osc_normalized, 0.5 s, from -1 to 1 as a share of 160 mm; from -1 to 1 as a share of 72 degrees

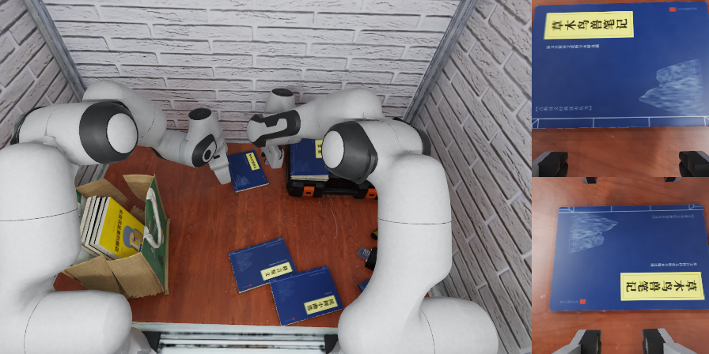R 654 -53 64, -7 16 -98, 94 33 -2, 28. L 611 105 36, 6 -16 -99, -95 -32 -1, 78. Camera -115 -40 891, 63 -1 -78, 1 -100 3

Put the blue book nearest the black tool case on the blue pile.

[-0.001, -0.008, -0.121, -0.002, 0.000, -0.004, 0.23, 0.003, 0.000, -0.055, -0.005, -0.002, 0.004, -1.00]
